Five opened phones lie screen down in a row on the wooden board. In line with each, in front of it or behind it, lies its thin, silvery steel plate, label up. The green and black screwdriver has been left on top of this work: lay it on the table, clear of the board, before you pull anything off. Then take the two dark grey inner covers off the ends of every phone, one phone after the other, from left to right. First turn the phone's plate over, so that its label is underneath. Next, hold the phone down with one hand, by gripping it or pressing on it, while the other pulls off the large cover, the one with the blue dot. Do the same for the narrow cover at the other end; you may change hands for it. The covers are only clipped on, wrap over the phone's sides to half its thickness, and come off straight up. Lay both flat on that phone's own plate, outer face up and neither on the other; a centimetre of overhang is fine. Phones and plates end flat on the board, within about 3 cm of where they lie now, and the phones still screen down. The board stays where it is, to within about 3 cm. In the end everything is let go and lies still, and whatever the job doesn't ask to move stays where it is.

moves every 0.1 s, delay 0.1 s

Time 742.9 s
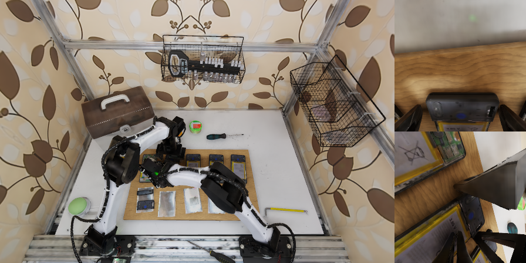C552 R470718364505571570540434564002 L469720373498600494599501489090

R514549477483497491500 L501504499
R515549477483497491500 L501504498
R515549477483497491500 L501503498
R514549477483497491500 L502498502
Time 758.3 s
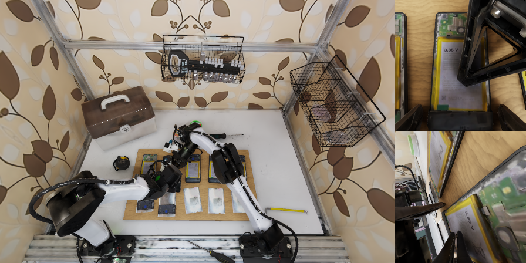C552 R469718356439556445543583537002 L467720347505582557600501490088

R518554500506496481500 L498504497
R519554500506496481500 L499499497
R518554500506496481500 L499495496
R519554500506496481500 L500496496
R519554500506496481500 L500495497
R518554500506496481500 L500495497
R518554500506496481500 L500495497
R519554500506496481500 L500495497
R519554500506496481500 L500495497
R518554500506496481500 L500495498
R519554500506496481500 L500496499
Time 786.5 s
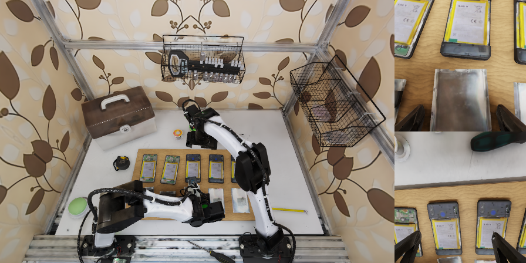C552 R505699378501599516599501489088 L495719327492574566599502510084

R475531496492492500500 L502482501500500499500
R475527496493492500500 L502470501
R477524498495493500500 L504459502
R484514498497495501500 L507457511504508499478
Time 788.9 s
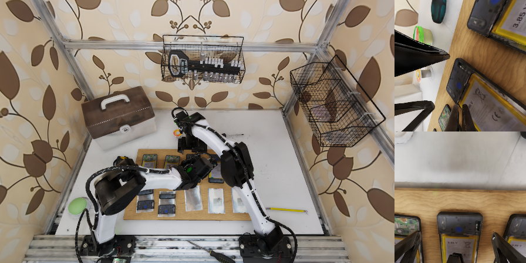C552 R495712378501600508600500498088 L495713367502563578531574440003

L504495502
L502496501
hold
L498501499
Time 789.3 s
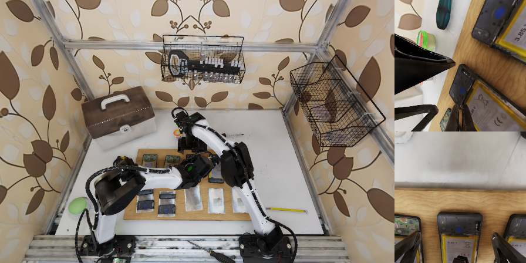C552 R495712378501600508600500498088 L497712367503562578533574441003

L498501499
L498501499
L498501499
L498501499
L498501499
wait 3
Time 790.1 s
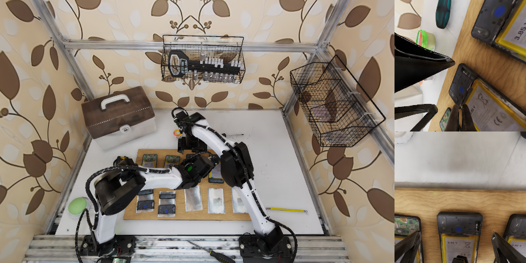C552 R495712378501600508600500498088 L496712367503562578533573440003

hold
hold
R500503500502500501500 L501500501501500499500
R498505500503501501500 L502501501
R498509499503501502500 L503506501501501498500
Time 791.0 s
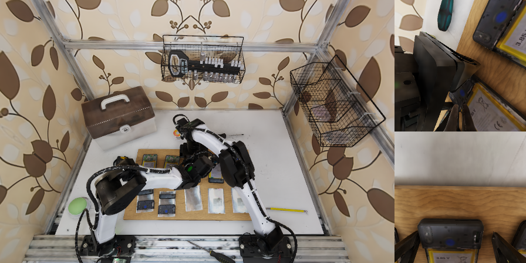C552 R498720375503600504600497498088 L497712368504561579534573441003

R494499505504501502500 L498521498499502502500
R495502503503501502500 L498518497498502502500
R497504502503501501500 L497518496497503503500
R496504502 L493526491494504506500
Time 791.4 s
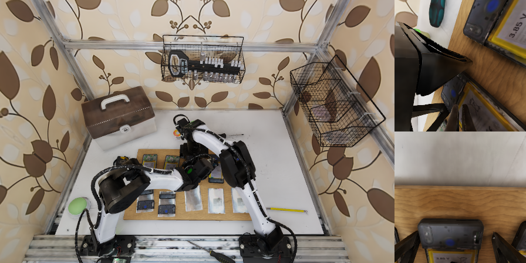C552 R498720375502600505600498498088 L497716367504562579534573441003

R496504502 L489534486491504508500
R496503502 L485541482488505510500
R496503502 L480550476484506513500
R497503502 L480549477485505513500
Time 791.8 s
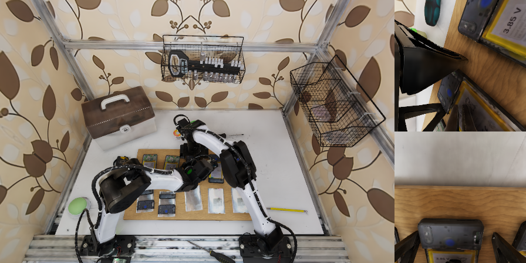C552 R498720375502600506600498498088 L496718367504563578533573440003

R497503502 L480548477485505513500
R497503502 L481548478485505513500
R497503502 L481548478485505513500
R497503502 L481548478485505513500
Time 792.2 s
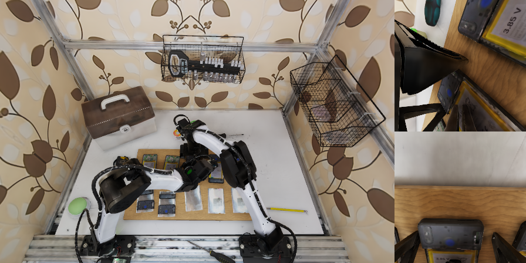C552 R498720375502600506600498498088 L496718367504562578533573440003

R497503502 L481548478485505513500
R497503502 L481548478485505513500
R497503502 L481548478485505513500
R496498504 L481548478485505513500
R495492506 L481548478485505513500
R495494506 L481548478485505513500
R495496507 L481548478485505513500
R498501502 L481548478485505513500
R499503501 L481548478485505513500
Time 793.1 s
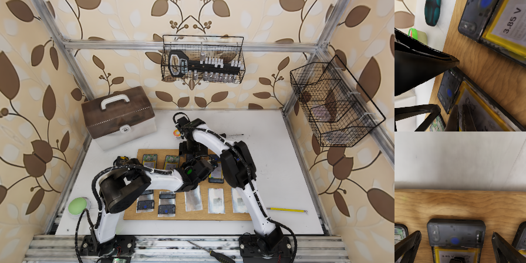C552 R496718377500600509600500498088 L496718367504562578533573440003

R499503501 L481548478485505513500
R499503501 L481548478485505513500
R499503501 L481548478485505513500
R499502501 L481548478485505513500
L481548478485505513500
R499498501 L481548478485505513500
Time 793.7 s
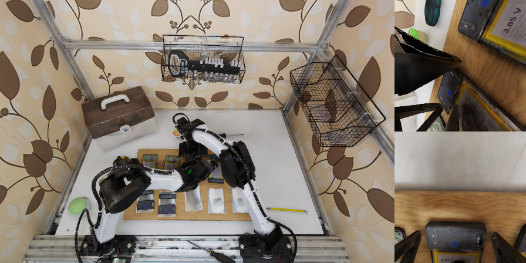C552 R496719377501600508600499497088 L496718367504562578533573440003

L481548478485505513500
L481548478485505513500
L481548478485505513500
L481548478485505513500
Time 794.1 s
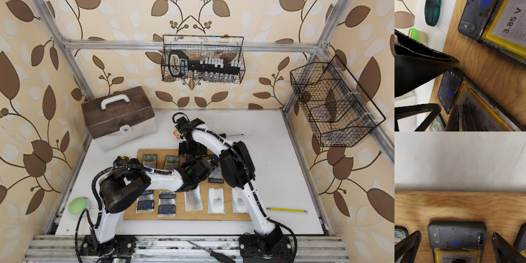C552 R496719377501600508600499497088 L496718367504562578533573440003

R500502499 L481548478485505513500
R500503500 L481548478485505513500
R500503500 L481548478485505513500
R500503500 L481548478485505513500
R500502500 L481548478485505513500
R500502500 L481548478485505513500
L481548478485505513500
L481548478485505513500
L481548478485505513500
R500502499 L481548478485505513500
R501502499 L481548478485505513500
L481548478485505513500
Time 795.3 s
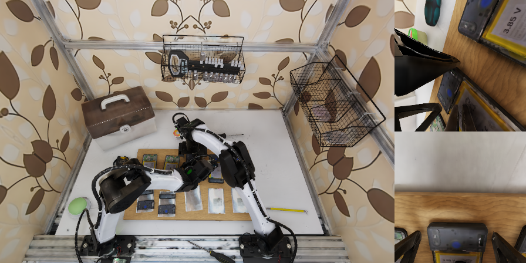C552 R496719377501600509600499497088 L496718367504562578533573440003

L481548478485505513500
L481548478485505513500
R500499500500500500460 L481548477485505513500
R500500500500500500460 L481548477485505513500
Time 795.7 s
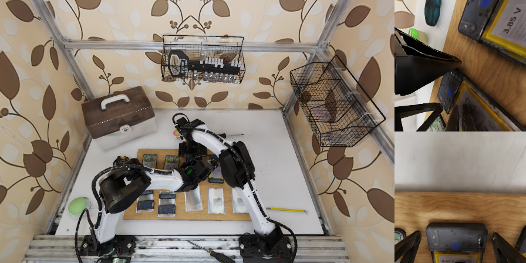C552 R496720377501600508600499497080 L496718367504562578533573440003

R500500500500500500460 L481548478485505513500
R500499500500500500460 L481548478485505513500
R500500500500500500460 L481548478485505513500
R500499499496500501490 L481548478485505513500
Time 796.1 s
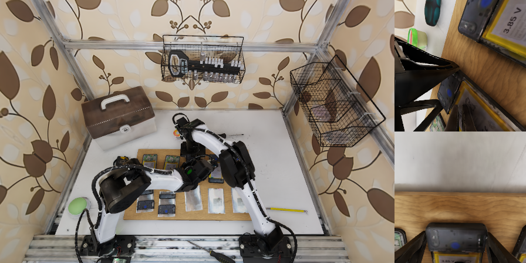C552 R496720377501600508600499497072 L496718367504562578533573440002

R500498500493500501490 L481548478485505513500
R500498499490500501490 L481548478485505513500
R499497498489500502490 L481548477485505513500
R500497497488500502490 L481548478485505513500
R500496497488500502490 L481548478485505513500
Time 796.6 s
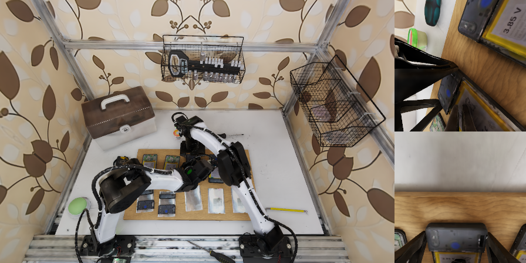C552 R496719377504600501600496497072 L496718367504562578533573440002

R500494497491500503490 L481548478485505513500
R500493497494500503490 L481548478485505513500
R500490497497499503490 L481548478485505513500
R499488498498499503490 L481548478485505513500
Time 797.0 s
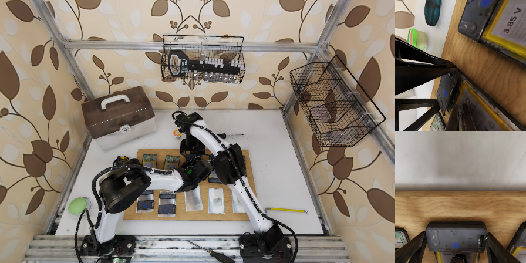C552 R496718377503600494600496496072 L496718367504562578533573440002

R499487498498499502490 L481548478485505513500
R500487498 L481548478485505513500
R501490497 L481548477485505513500
R503494494496499501490 L481548477485505513500
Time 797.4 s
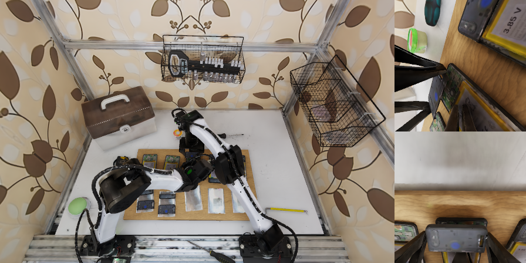C552 R495715378501600495600499496072 L496718367504562578533573440002

R503497494496499501490 L481548478485505513500
R503497495497499501490 L481548478485505513500
R503497496 L481548478485505513500
R503497496 L481548478485505513500
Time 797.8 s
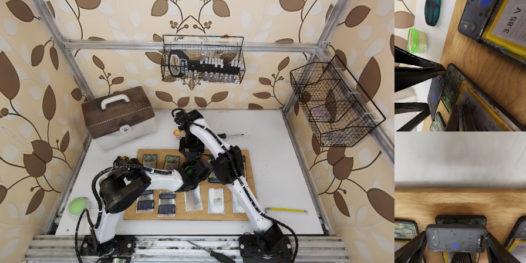C552 R495715378501600494600498496072 L496718367504562578533573440002

R502495498 L481548478485505513500
R502495499 L481548478485505513500
R502494500 L481548478485505513500
R501494500 L481548477485505513500
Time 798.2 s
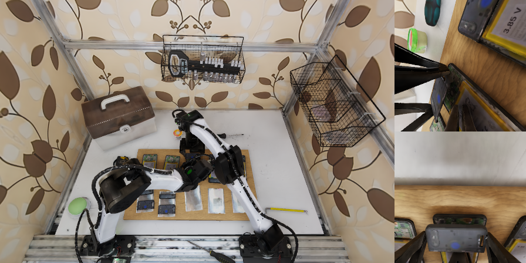C552 R495716377501600492600499497072 L496718367504562578533573440002

R500494501 L481548478485505513500
R499495500 L481548478485505513500
R499494501 L481548478485505513500
R499494501 L481548477485505513500
R499494501 L481548478485505513500
R499495501 L481547478485505513500
R499497501 L481548478485505513500
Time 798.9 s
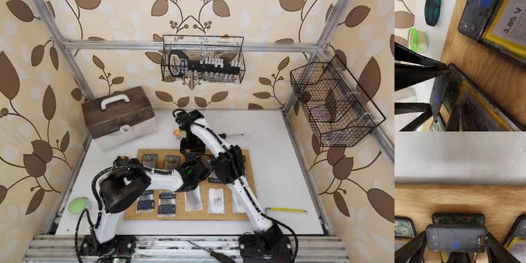C552 R496715377501600491600499497072 L496718367504562578533573440002

L481548477485505513500
R499502500 L481548477485505513500
R499502500 L481548478485505513500
R499502500 L481548478485505513500
R499502500 L481548478485505513500
R500502500 L481548478485505513500
R500502501 L481548477485505513500
R500502501 L481548478485505513500
R500497498 L486534485490504509500
R500492495 L492520492495502506500
R500492495 L496509497498501503500
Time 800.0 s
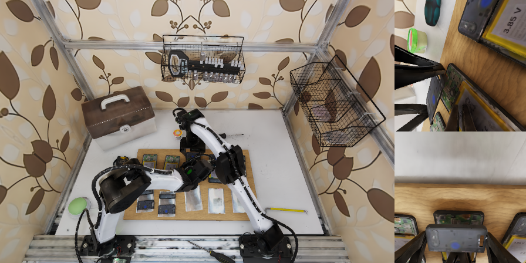C552 R496714377501600492600499497072 L496718367504562578533573440002

R501491496 L500499503502500500500
R499491498 L496496499501501501500
R499493498 L490492496
R496490499500502505490 L484486493499501501500
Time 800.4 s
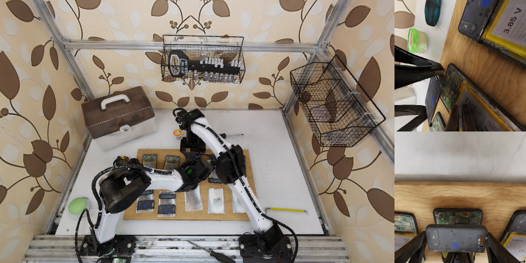C552 R496713376501600492600499497072 L496718367504562578533573440002

R493486500500504510490 L480479490499501500500
R494480499498508516490 L478467484492497488500
R495474500497511521490 L477461477485494477500
R501476491495515521490 L473441474478489463500
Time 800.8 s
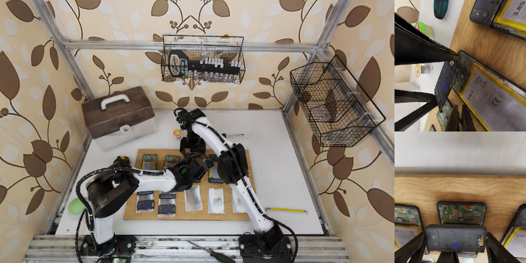C552 R495711374494599489600506495072 L491710364506564576537570438002

R504482480493516518490 L471426474474485454500
R504491458494512509490 L467425478473484454500
R501496446498508501490 L466432480472486457500
R493498434507500495490 L473447486474490466500
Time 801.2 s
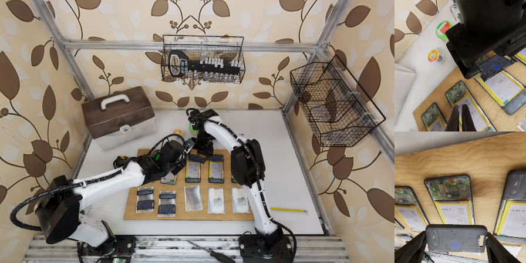C552 R501707364482597481597514479072 L479684361525569568572534440002

R486497429515494492490 L479459490477493473500
R480503430524487491490 L489476494484497483500
R479509437529484491490 L495487497491499490500
R483520451526485493490 L500495496495501495500
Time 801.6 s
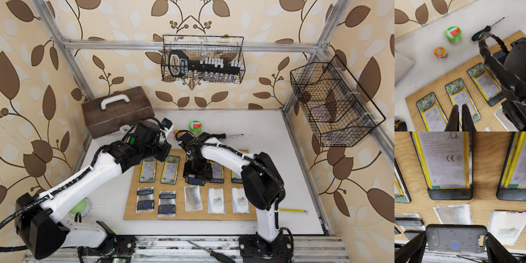C552 R499707335493599489600507493072 L470670362535571561585504447002

R487527464522488495490 L502495497498502497500
R493531483514494497490 L503493499500502497500
R498531494507498499490 L504492500501502498500
R499520502504501500490 L504492501502502498500
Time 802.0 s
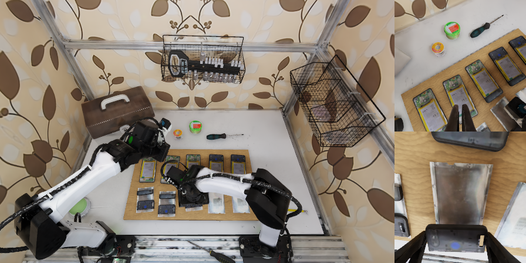C552 R496715318500600504599500512072 L469671361536573558585500447002

R500513503503502500490 L504492501502502498500
R501509503 L503493501502502498500
R502508503 L503495501
R503507502 L502496501
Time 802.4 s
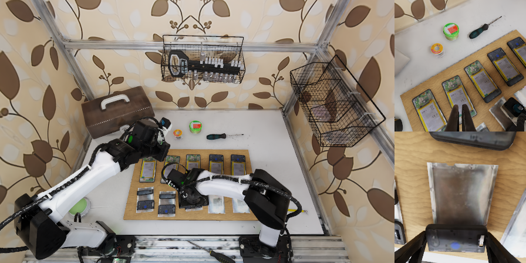C552 R496717319498600506599501511072 L470670361537573558585499447002

R502507502 L501496501
R503507502 L501496501
R503506501 L501496501
R502505501 L500497501
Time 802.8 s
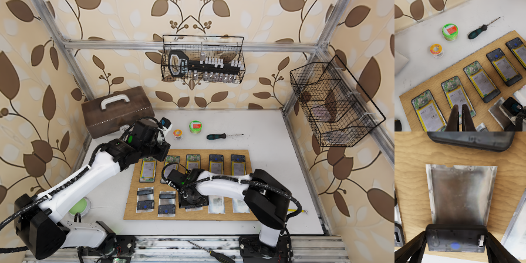C552 R496718319498600508599501510072 L470669361538572558584499446002

R501504500
R501503500
hold
hold
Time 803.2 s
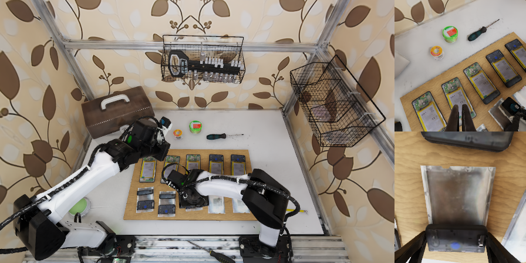C552 R496719319500600508600500510072 L470668361538571559584499446002

hold
R500500500499499499514 L503509496494504502500
R500500500499499499511 L506517492489508505500
R500500499499499500510 L511529487480516508500
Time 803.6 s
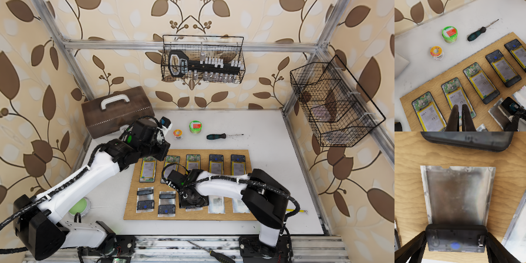C552 R497719319500600508600499510077 L471668361539572558583499445002

R499498499 L514542482473522511500
R499489500 L516553479465527511500
R498481500 L518556475460529509500
R497471504502500501500 L521554475457529504500
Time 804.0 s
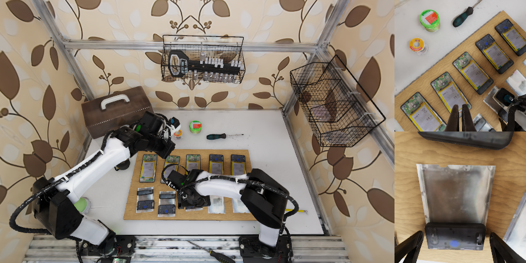C552 R497719319501600507600498510083 L476676361543584534572491431002

R496465507505500502500 L522552473455528500500
R495462530518503505500 L522550472454526495500
R494461552530506507500 L521547472453523491500
R493468568538509507504 L521545473455518487500
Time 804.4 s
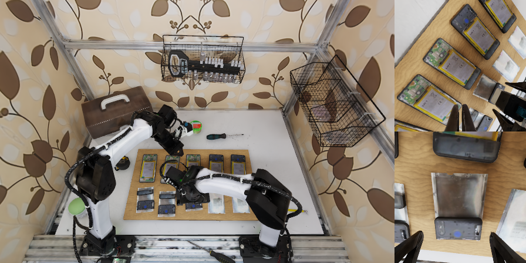C552 R496712322501599514600498509083 L485691362547588491553464423002

R493474578542512507500 L521542474456514485500
R495488569538511504505 L519537475461510486500
R499499557532509501500 L518533479466507488500
R501508534521506499500 L511524482474504492500
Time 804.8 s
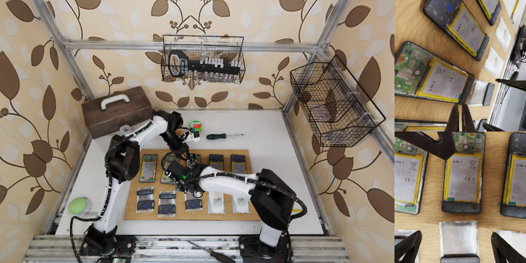C552 R495708340499589546600500501087 L492706363554573458535435433002

R502513518511503497500 L505517485481502496500
R501506510507501499500 L499508484485501499500
R499500508505501500500 L498503485487500500500
R499498506504500501500 L497503484488500501500
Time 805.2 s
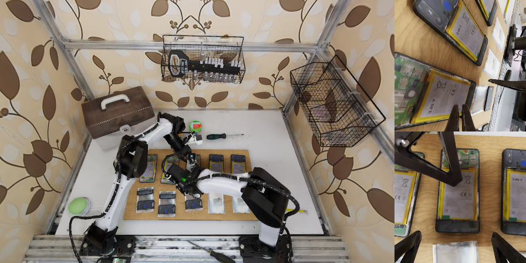C552 R496712345503584554600498498088 L495711363557565450528428437002

R499498505503500501500 L496505484487499502500
R499498505503500501500 L496506484487499503500
R499498505 L496506484487499503500
R500498504 L496507485488499503500
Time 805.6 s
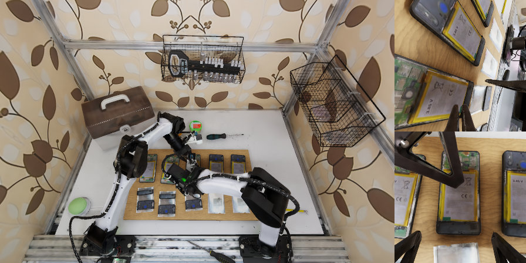C552 R495712345503583556600498498088 L495711362558564449527426438002

R500499503 L496506488491500503500
R501499502 L497503491494500502500
L498501494496500501500
L499500497
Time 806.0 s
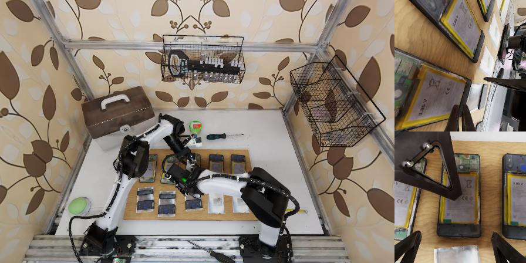C552 R495712346502582557600499498088 L494712359557561444529422445002

hold
hold
hold
hold
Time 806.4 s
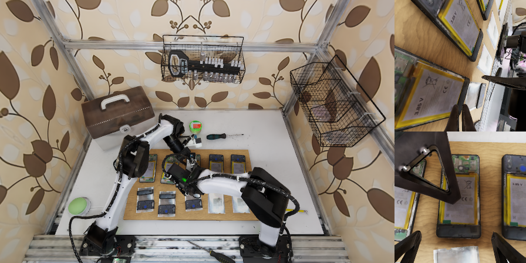C552 R495712346502582557600499498088 L494712358557560443529421446002

R499502502 L501503502
R498504505501500502500 L502505502502500500500
R498511506 L503509502
R499518505 L505513503503500499500
R499520502 L506515502503500499500
R499520500499499499500 L507517501
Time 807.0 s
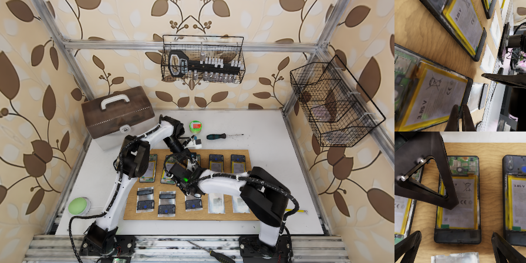C552 R496714348502581558600500497088 L494715358557560443529421446002

R498517500 L506515500502500500500
R497514500 L505511500501499501500
R498513499 L503510501502500502500
R499513499 L501512501503501503500
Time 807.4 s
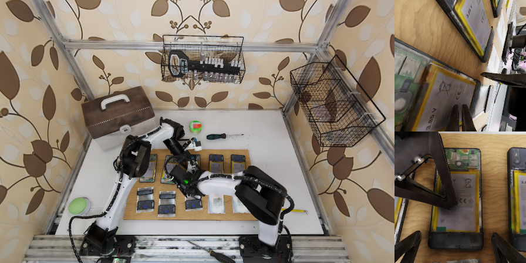C552 R496718348502581558600499498088 L494718358557559443530421447002

R499511499 L496523502505503506500
R499508499 L492534503506504510500
R499506499 L487545504508505513500
R499505499 L482556504509507516500
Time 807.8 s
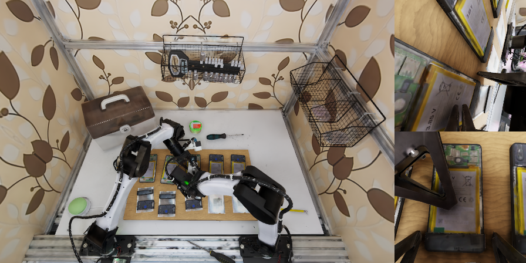C552 R496719348502581558600500498088 L494718358557559443530421447002

R499505499 L482555504509507516500
R499505499 L482554503509507516500
R499505499 L482554503509507516500
R499504499 L482554503509507516500
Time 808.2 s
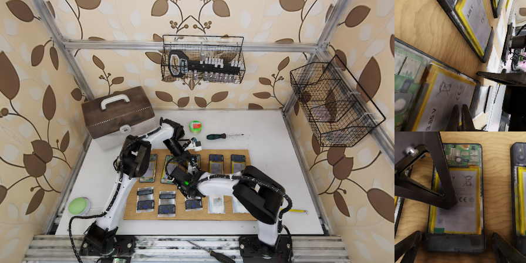C552 R496720348502581558600500498088 L494718358557559443530421447002

R499504498 L482554503509507516500
R500504498 L482554503509507516500
R500504498 L482554503509507516500
R500504498 L482554503509507516500
